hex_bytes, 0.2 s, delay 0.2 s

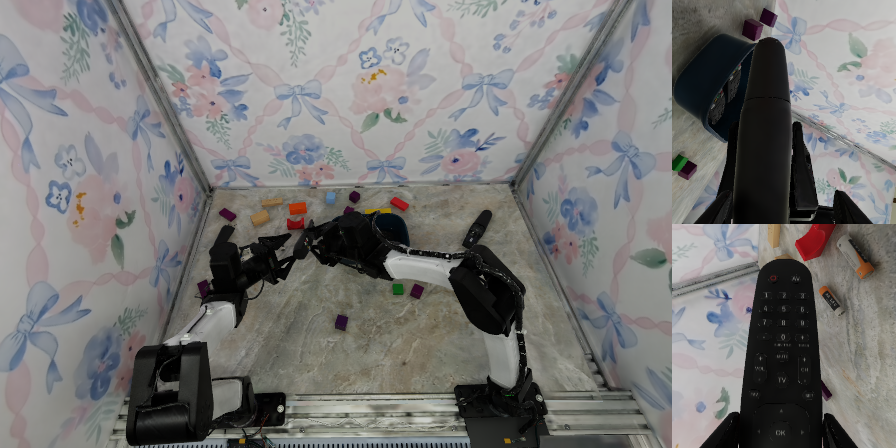R -87 732 504, -79 39 47, 18 88 -43, 45. L -140 700 459, 68 21 71, -18 -88 43, 62. Camera 882, -2 80 61, 100 2 0

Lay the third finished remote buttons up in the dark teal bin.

89A7DB72A73B7636B9FE982980E7A88CE82074D5B1
